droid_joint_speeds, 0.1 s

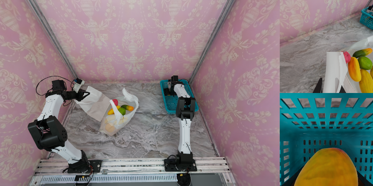R joints -4 145 126 -47 -3 -6, 583 -333 17, 39 3 -92, 5 -100 -1, 73. L joints 21 99 86 -42 48 40, 435 335 220, 62 -56 -55, -61 -78 12, 18. Camera -110 -45 880, 63 -1 -77, -1 -100 0

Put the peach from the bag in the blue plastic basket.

[-0.01, 0.03, 0.08, -0.07, -0.02, 0.00, 0.22, 0.00, 0.00, 0.00, 0.00, 0.00, 0.00, 0.85]
